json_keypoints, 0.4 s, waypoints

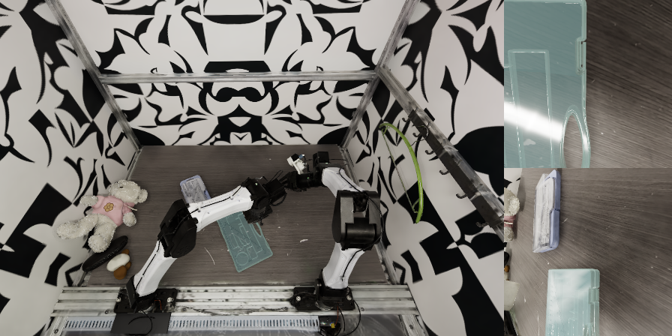R 392 -182 144, 21 82 -53, 30 -57 -76, 33. L 282 -80 77, 20 0 -98, 43 -90 9, 17. Camera -117 -59 889, 62 0 -78, -1 -100 0
{"right": {"points": [367.1, -280.5, 207.4, 384.0, -166.8, 164.0, 400.0, -196.9, 123.6]}, "left": {"points": [258.0, -80.3, 194.7, 289.7, -97.0, 78.7, 273.8, -63.8, 75.4]}}

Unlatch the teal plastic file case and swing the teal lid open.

{"right": {"points": [365.5, -284.6, 199.5, 382.3, -172.0, 153.2, 395.8, -202.8, 113.0]}, "left": {"points": [249.1, -82.9, 188.2, 279.1, -97.8, 71.4, 262.4, -63.6, 69.0]}}
